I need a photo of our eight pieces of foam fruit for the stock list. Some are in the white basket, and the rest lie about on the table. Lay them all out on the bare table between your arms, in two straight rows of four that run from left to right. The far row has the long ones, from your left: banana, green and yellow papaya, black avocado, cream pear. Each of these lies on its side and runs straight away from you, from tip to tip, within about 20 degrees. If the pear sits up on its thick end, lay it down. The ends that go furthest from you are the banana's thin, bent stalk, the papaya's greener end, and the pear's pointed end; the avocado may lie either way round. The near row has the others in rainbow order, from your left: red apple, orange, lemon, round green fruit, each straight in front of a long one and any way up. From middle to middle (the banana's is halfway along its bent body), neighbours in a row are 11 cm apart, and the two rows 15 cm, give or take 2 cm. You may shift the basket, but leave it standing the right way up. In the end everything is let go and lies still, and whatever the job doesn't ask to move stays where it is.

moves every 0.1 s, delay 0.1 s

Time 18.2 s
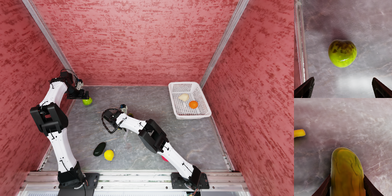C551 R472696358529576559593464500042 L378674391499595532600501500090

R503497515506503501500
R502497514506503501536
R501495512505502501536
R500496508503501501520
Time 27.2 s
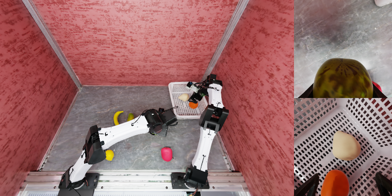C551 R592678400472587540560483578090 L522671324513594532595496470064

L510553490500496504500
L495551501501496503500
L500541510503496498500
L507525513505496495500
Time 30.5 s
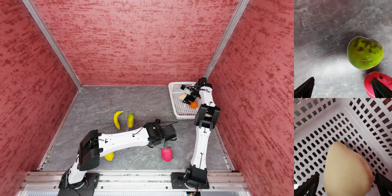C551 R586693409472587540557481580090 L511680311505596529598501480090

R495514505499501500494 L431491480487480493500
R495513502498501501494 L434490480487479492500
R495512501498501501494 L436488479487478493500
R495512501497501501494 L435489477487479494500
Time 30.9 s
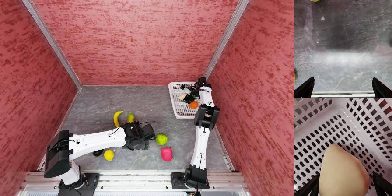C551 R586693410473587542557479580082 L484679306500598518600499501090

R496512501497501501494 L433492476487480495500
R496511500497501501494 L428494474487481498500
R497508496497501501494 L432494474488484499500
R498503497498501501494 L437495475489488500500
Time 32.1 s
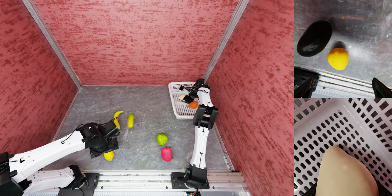C551 R585697410472587540558482579061 L446678297501600502594499534090

R500496500500500500495 L497497493
R500496500500500500507 L498498495
R500496500 L499499497
R501496501
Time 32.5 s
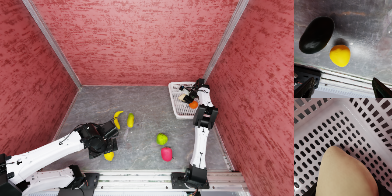C551 R585697410472588539558483580061 L446677295501600500594499533090

R501496502
R501496503
R501496503
R501497503
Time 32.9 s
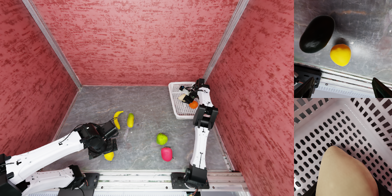C551 R585697409472588539558484580061 L445677295501600499594499533090

R501499503
R501499503
R501499502
hold
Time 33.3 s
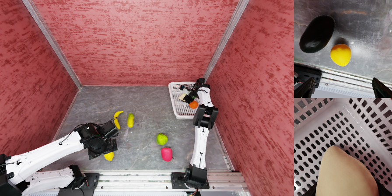C551 R585696410472588539558483579061 L445677294501600499594499533090

hold
hold
R500502500
R500502499
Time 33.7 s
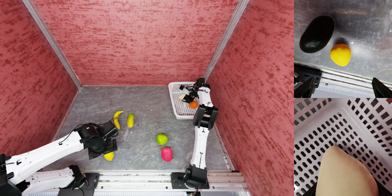C551 R585696410472587540558482579061 L445677294501600499594499533090

R499502499
R500502499
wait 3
R500497499502500500500
R501493498504500499500
R503476497512500498500
R505460498520501496500
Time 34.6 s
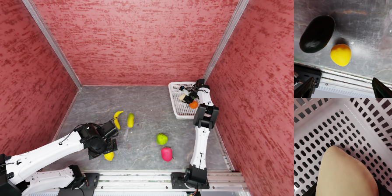C551 R585697409472587540558482579061 L445677294501600499594499533090

R507437501525505496500
R509417510528509495500
R509403512524515497500
R507401505516520500500
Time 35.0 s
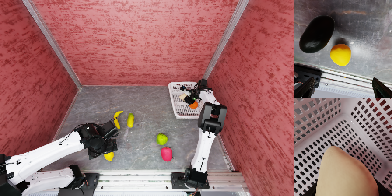C551 R584683404477581554560468573061 L445677295502600499594499533090

R491419487505524504500
R477438471496527507500
R460462460485528509500
R451481454476529510500
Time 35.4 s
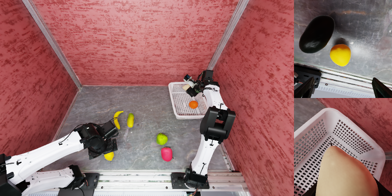C551 R581657401488576564574464556061 L445677295502600499594499533090

R452496451470532508500
R457500448468534505500
R457502445475537502500
R455508442480539500500
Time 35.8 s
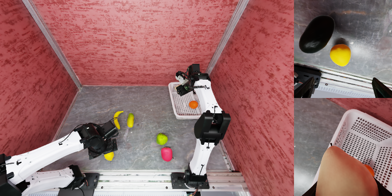C551 R561650389494588548589482543061 L445677295502600499594499533090

R454510439486540498500
R455497441494540496500
R457493446501540495500
R458497450505540494500
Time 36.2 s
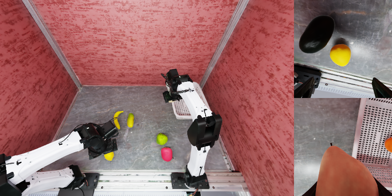C551 R541654370507595531598487518061 L445677295502600499594499533090

R469523459505539494500
R478544469506538493500
R495562485507536493500
R503567501511532494500
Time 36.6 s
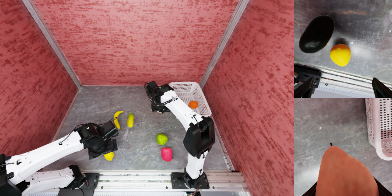C551 R527663354522594525597481489061 L445677295502600499594499533090

R506564512512526495500
R503562515511519496500
R500549515510512497500
R499539514509507498500
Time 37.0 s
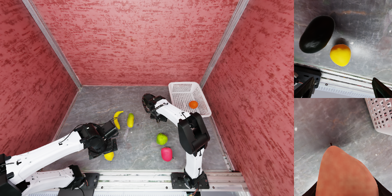C551 R528684352531592523591477466061 L445677295502600500594499533090

R500528512508504497500
R501522510506502497500
R502516507504502496500
R503512506503501495500
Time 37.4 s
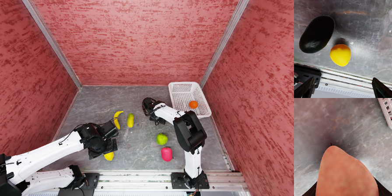C551 R527692354531592526590481461061 L445677295502600500594499533090

R504509504502501495500
R505507502501501494500
R506507501501501494500
R506507500500501494500
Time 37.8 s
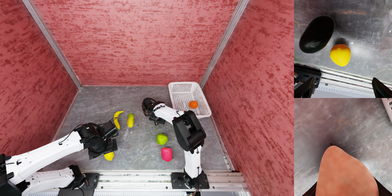C551 R527693355530591527590482461061 L445677295502600500594499533090

R506506500500501494500
R505506499500501495500
R504502500500501497531
R503499500501500498531
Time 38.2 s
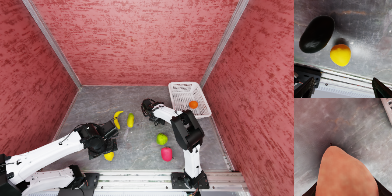C551 R528695355533590527589479460067 L445677295502600500594499533090

R502499500500500499518
hold
hold
hold
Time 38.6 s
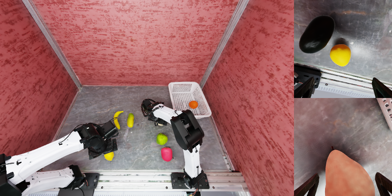C551 R528695356535589528589478460090 L445677295502600500594499533090

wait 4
R498496500 L497507501500497501500
R498492500 L495515501500494501500
R495478502 L495529502500487500500
R491463504 L497538503501480500500
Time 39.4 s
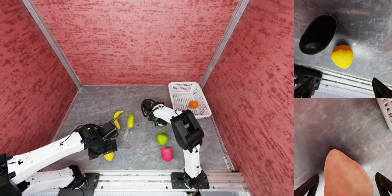C551 R529694355536589527589477460090 L444680294500600499594500535090

R488442506502501502500 L502539505502483499500
R488429503502503502500 L506537507502489498500
R500422502502507501500 L508528509503494497500
R512420501502510501500 L508522508503496497500
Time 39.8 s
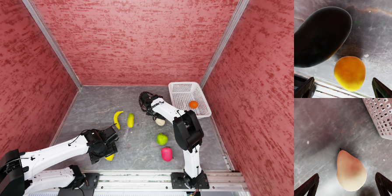C551 R524679360534589530589480458090 L442692293499600498588502547090

R540439505501514500500 L507513507502497498495
R563459510501516500500 L505509506501498499495
R582480516501519500500 L503506504501498499494
R582484521504519501500 L501504502500499500494
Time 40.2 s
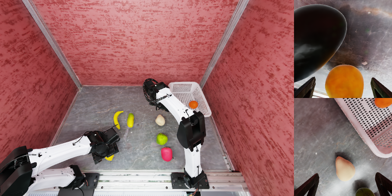C551 R534662365536589528582484446090 L444696295501600500587499549085

R574485524507516502500 L500503500500499500494
R569487527510515503500 L500502500499499501494
R568490532511514503500 L499502500499499501494
R568494535512513503500 L499502500499499501494
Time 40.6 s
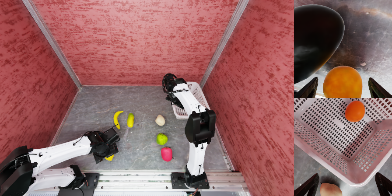C551 R561662370541589520568485428090 L444697295501600501587498549077

R567505538511512503500 L499502500499499501494
R564518538510511503500 L500501500500499500494
R547533533508508503500 L500500501500499500494
R531541528508506503500 L500500501500499500494
